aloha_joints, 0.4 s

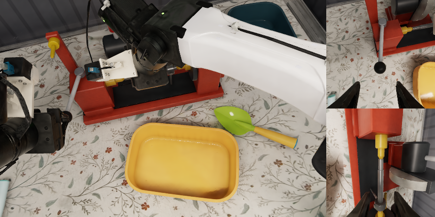R joints 38 118 108 -50 9 -56, 421 -5 164, 48 20 -86, 88 -2 48, 39. L joints -24 72 63 -42 -7 -8, 321 185 204, 62 -14 -77, -23 -97 -1, 57. Camera 61 -12 625, 48 -4 -88, -22 -97 -8
[-0.417, 1.254, 1.094, -0.729, -0.126, -0.142, 0.62, 0.655, 2.056, 1.888, -0.873, 0.152, -0.980, 0.42]

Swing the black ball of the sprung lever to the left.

[-0.411, 1.294, 1.047, -0.639, -0.123, -0.136, 0.61, 0.640, 2.074, 1.851, -0.814, 0.146, -0.988, 0.43]
